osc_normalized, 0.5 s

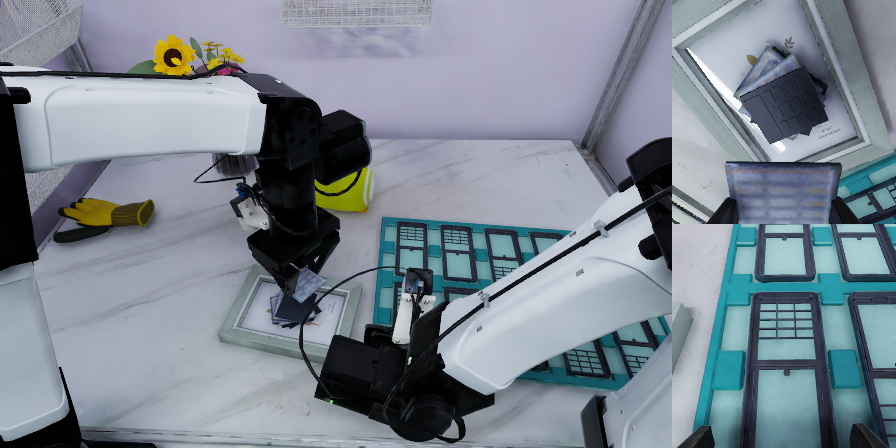R 182 -108 35, 80 -8 -59, -10 -100 0, 69. L 223 44 113, -1 0 -100, 77 -64 0, 47. Camera -148 -32 558, 73 5 -68, 5 -100 -2

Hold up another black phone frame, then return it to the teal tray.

[-0.011, 0.004, -0.041, 0.000, 0.000, 0.000, -0.47, 0.000, 0.000, 0.000, 0.000, 0.000, 0.000, 0.08]
